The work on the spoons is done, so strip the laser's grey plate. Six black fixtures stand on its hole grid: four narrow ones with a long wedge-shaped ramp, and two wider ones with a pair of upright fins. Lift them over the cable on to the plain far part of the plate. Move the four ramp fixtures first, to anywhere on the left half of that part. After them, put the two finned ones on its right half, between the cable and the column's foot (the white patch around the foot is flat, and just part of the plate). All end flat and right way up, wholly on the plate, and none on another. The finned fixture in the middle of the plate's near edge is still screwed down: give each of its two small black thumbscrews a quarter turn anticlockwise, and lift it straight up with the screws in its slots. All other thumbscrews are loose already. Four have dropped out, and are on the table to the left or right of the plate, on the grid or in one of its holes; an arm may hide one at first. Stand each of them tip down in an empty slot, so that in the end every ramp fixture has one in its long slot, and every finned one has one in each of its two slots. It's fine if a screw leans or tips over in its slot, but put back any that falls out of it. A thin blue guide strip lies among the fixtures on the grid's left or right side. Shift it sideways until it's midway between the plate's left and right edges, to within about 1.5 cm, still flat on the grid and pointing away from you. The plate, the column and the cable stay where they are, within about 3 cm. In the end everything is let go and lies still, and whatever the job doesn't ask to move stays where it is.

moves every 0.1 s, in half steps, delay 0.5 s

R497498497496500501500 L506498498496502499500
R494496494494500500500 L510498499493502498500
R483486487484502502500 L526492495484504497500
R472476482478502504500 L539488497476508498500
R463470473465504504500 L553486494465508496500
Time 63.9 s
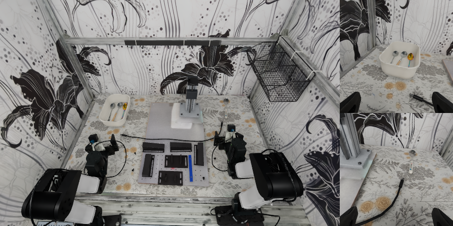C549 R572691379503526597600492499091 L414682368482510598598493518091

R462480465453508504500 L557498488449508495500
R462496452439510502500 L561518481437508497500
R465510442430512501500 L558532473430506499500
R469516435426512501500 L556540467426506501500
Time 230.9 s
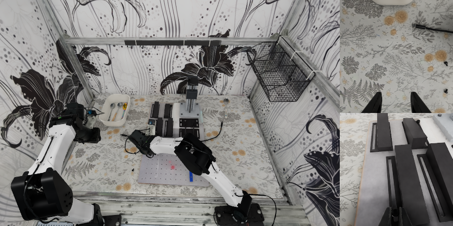C549 R474710392513552584599500484008 L409676361503594534600499493038

hold
hold
R501494502501500502494
R500494500501500502495
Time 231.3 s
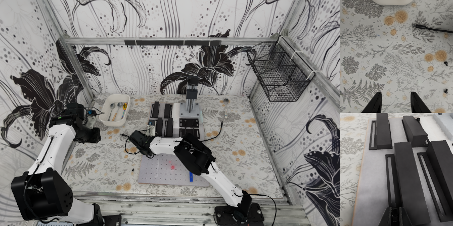C549 R474710392514552584599500484008 L409676361503594534600499493038

R500494500501500502494
R500494500501500502495
R500494500
R500494500
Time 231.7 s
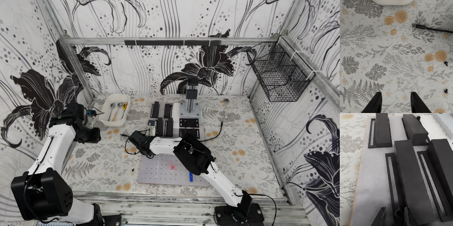C549 R474711392514552584599499484020 L409676361503594534600499493038

R500494500
R500494500
R500494500
R499484503501500504500
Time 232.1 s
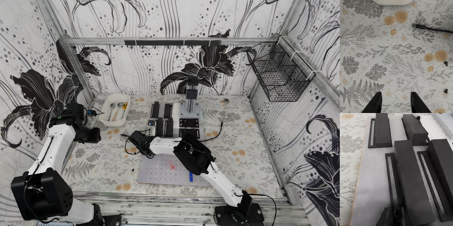C549 R474711392514552584599499484012 L409676361503594534600499493038

R497474503
R497466503505500507500
R495456504505500509500
R493446505506500511500
R493440505508500510500
R495444504505500509500
R497450503505500507500
R498446501502500506500
R502436499
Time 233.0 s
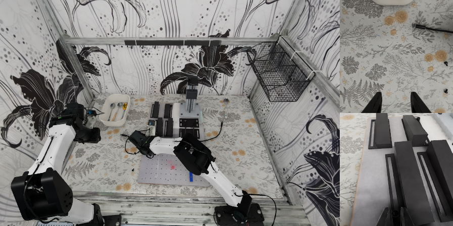C549 R474710392514552584599500484012 L409676361503594534600499493038

R518428491496502506500
R531422487490502508500
R555438476482504510513
R573464466475504509513
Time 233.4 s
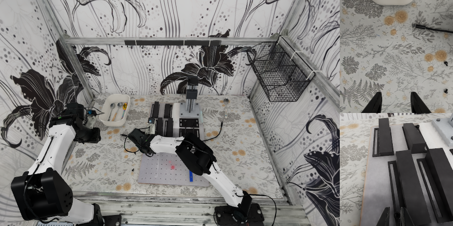C549 R474706392513551585599502484012 L409676361503594534600499493038

R575494461472502506507
R574512457468502505500
R573516453466502506500
R576514450465502508500
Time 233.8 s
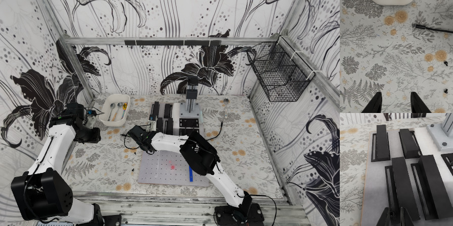C549 R478696391513554583598504483017 L409676361503594534600499493038

R556504461473502507500
R556504461474502509500
R557508459472500510500
R573514449467500509500
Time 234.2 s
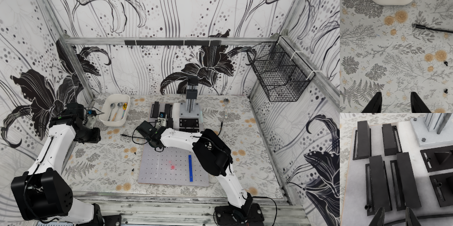C549 R491696386514565574598502479024 L409676361503594534600499493038

R556506461475502507500
R554504462475500509500
R556508459473500507500
R571516448467500508500
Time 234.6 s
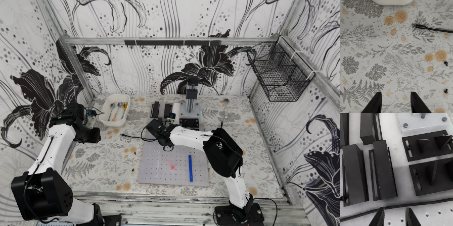C549 R502698381514575565597502476024 L409676361503594534600499493038

R556508459473500507500
R556508459473498507500
R558510454471496508500
R570514446467496508500
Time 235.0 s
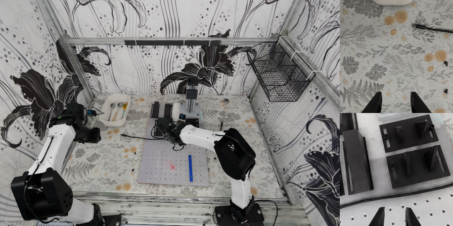C549 R513699376513583555596503473024 L409676361503594534600499493038

R554510455472496506500
R552510456471496508500
R555512451469496509500
R569516442465496510500
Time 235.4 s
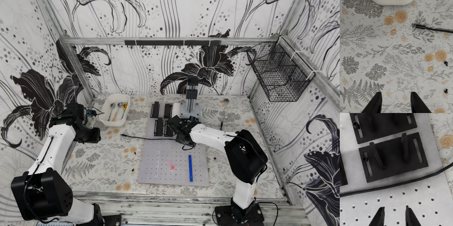C549 R523700371512589544595503469024 L409676361503594534600499493038

R554510454473496507500
R550510450472494510500
R550512450470494511500
R559514445466494512500
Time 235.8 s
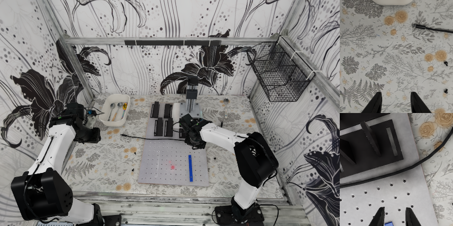C549 R534702367509594531594502466024 L409676361503594534600499493038

R547508454472494510500
R533510455472492512500
R523512458472490512500
R522514460472492512500
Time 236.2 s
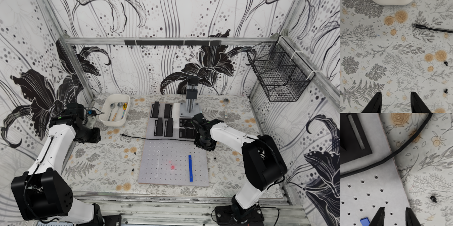C549 R545704362506598520593502463024 L409676361503594534600499493038

R521516463472494512500
R513516466474492509500
R506520468474492509500
R501518474474492511500
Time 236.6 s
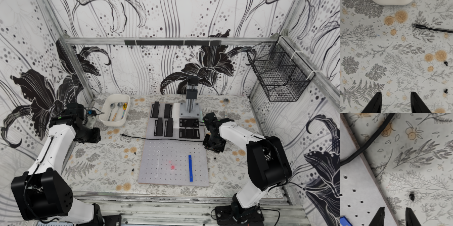C549 R553705358502600508592501461024 L409676361503594534600499493038

R499516479474494511500
R497512484479494512500
R493508487481494511500
R491508486481496511500
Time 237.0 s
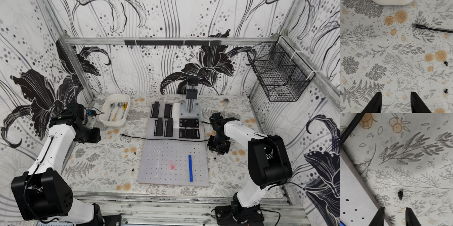C549 R558707355499600499592501461024 L409676361503594534600499493038

R492504488484496508500
R491502486487496507500
R491498486491496505500
R492498488491496505500
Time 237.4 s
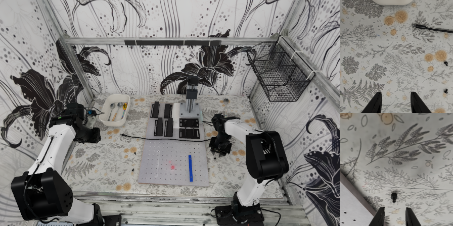C549 R559710354496599491592500461024 L409676361503594534600499493038

R492498488491496505500
R492498490491496505500
R493498492493498505500
R495500493495498504500
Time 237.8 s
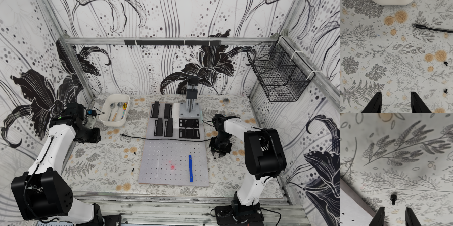C549 R559710354495599487592500461024 L409676361503594534600499493038

R496500495
hold
hold
hold
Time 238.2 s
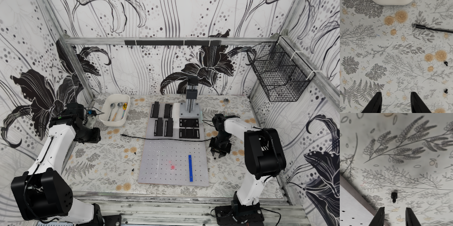C549 R558710353493599485593501462024 L409676361503594534600499493038

hold
hold
R501504502
R501506502
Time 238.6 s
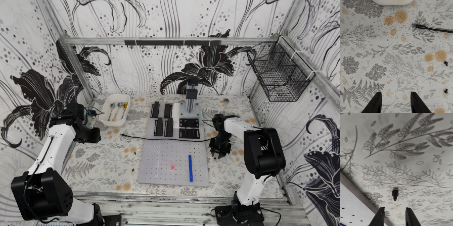C549 R558710352492598483593501463024 L409676361503594534600499493038

R500516500
R500522500
R500524500
R501526496
R500528494
R500528494
R500524494
R500522494
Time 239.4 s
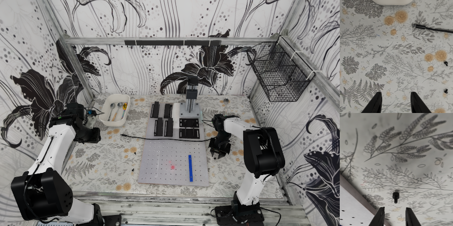C549 R558711353492598484593501463024 L409676361503594534600499493038

R500520494
R500518494
R502514493
R502512493
